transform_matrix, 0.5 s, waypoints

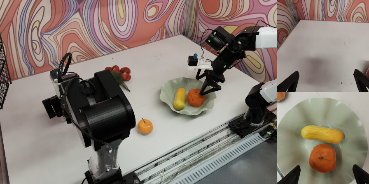R 187 -181 106, 28 38 -88, 84 -54 3, 94. L 371 324 110, 89 14 -44, 16 -99 1, 95. Camera -301 385 659, 66 -38 -64, -50 -87 1
right matrix: 0.460 0.844 0.276 0.187 0.752 -0.535 0.384 -0.181 0.472 0.031 -0.881 0.106; gripper: 0.094
left matrix: 0.429 0.164 0.888 0.371 0.078 -0.986 0.144 0.324 0.900 0.007 -0.436 0.110; gripper: 0.095

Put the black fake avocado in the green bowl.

right matrix: 0.599 0.710 0.370 0.207 0.633 -0.703 0.323 -0.240 0.489 0.040 -0.871 0.159; gripper: 0.095
left matrix: 0.681 0.104 0.725 0.315 0.150 -0.989 0.001 0.271 0.717 0.108 -0.688 0.105; gripper: 0.089
